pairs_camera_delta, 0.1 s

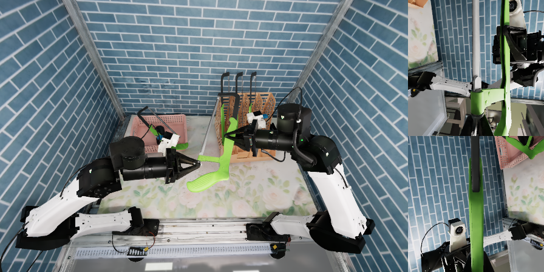R 79 2 536, -88 -7 46, 29 68 67, 8. L -24 84 495, 95 -2 32, 25 -59 -77, 8. Camera 882, 5 -62 -78

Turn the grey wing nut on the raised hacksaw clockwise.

R: position x=+2 y=+13 z=+13 rotation rx=-3.9 ry=+6.0 rz=-4.0 grip=-8 | L: position x=+6 y=+15 z=+17 rotation rx=+0.8 ry=-4.8 rz=+6.0 grip=-8
